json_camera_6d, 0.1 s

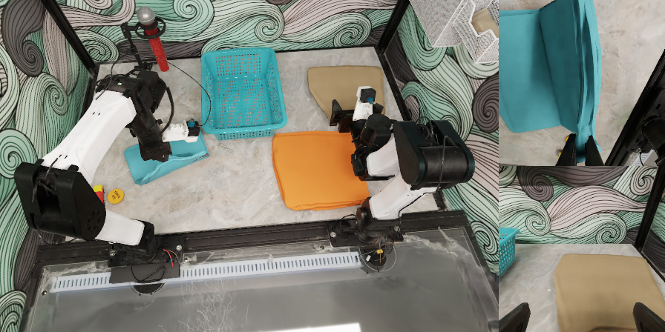R 306 -191 887, -6 -83 56, 100 -7 1, 90. L -228 -23 780, 7 51 86, 33 80 -50, 9. Camera 841, -1 -46 -89
{"right": {"position": [0.306, -0.191, 0.887], "rotation": [-0.027, -0.558, -0.829, 0.998, -0.068, 0.013], "gripper": 0.090}, "left": {"position": [-0.228, -0.023, 0.780], "rotation": [0.942, -0.316, 0.111, 0.328, 0.803, -0.498], "gripper": 0.009}}

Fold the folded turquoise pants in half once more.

{"right": {"position": [0.306, -0.191, 0.887], "rotation": [-0.027, -0.558, -0.829, 0.998, -0.068, 0.013], "gripper": 0.090}, "left": {"position": [-0.242, -0.057, 0.770], "rotation": [0.947, -0.302, 0.105, 0.311, 0.792, -0.526], "gripper": 0.001}}
